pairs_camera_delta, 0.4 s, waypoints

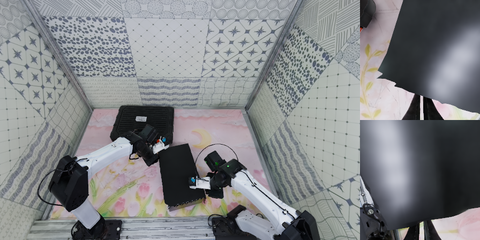R 130 332 757, -25 66 71, 7 -72 69, 4. L -127 209 846, 28 53 80, 58 57 -59, 3. Camera 894, 2 -63 -78

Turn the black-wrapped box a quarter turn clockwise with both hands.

R: position x=-15 y=+10 z=-12 rotation rx=+1.6 ry=-3.0 rz=+2.4 grip=+1 | L: position x=+27 y=-6 z=+9 rotation rx=-2.8 ry=+5.6 rz=+1.5 grip=-1
